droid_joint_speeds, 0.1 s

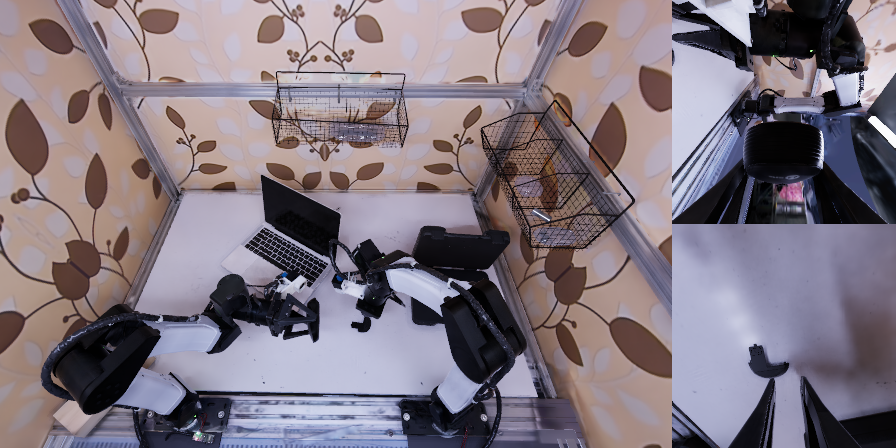R joints 31 96 59 -47 -6 -36, 255 -131 47, 5 17 -99, 92 -39 -2, 22. L joints -35 84 22 61 66 -90, 154 6 191, -21 -98 -1, 2 -2 100, 57. Camera -130 -58 888, 63 2 -77, 1 -100 -1

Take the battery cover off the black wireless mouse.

[-0.49, -0.18, -0.56, 1.57, -0.98, -0.85, 0.77, 0.00, 0.00, 0.00, 0.00, 0.00, 0.00, 0.82]
